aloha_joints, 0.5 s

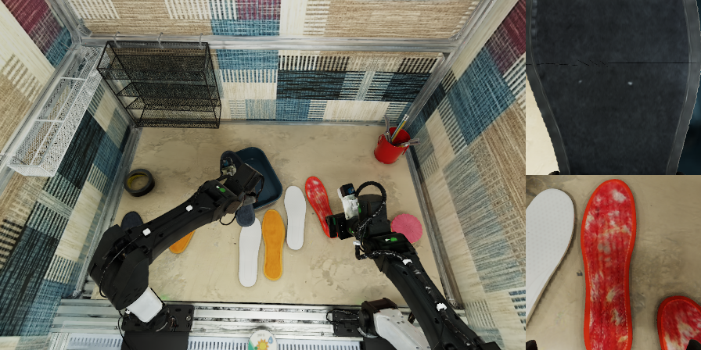R joints 12 61 37 -26 -4 -5, 288 -236 124, 60 19 -77, 30 -95 0, 86. L joints -40 99 75 -39 -19 -53, 353 82 128, 52 -1 -86, 25 -95 16, 64. Camera -19 -8 910, 49 2 -87, 2 -100 -1
[-0.699, 1.736, 1.305, -0.686, -0.335, -0.917, 0.70, 0.203, 1.064, 0.639, -0.446, -0.068, -0.090, 0.93]

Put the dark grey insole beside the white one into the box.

[-0.647, 1.970, 1.613, -0.655, -0.306, -0.958, 0.62, 0.203, 1.064, 0.639, -0.446, -0.068, -0.090, 0.93]
